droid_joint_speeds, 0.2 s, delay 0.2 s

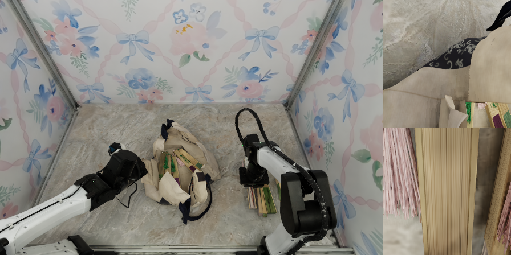R joints 6 93 57 -56 3 8, 260 -286 42, -2 -6 -100, -3 -100 6, 25. L joints -38 67 41 -16 -16 -61, 293 131 146, 73 -23 -65, 26 -78 56, 2. Camera -122 -52 876, 63 0 -77, 0 -100 0

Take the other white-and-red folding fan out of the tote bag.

[0.03, -0.01, -0.01, -0.01, 0.02, 0.03, 0.59, 0.00, 0.00, 0.00, 0.00, 0.00, 0.00, 1.00]
